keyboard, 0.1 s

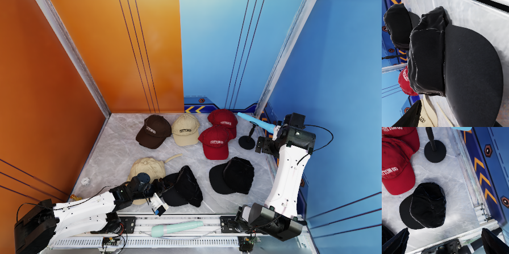R 344 592 364, 14 91 38, 94 0 -34, 90. L -119 815 282, 74 59 31, -53 81 -26, 65. Camera 891, 0 76 65, 100 0 0

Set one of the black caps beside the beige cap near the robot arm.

L> a6 f7 s2 j2
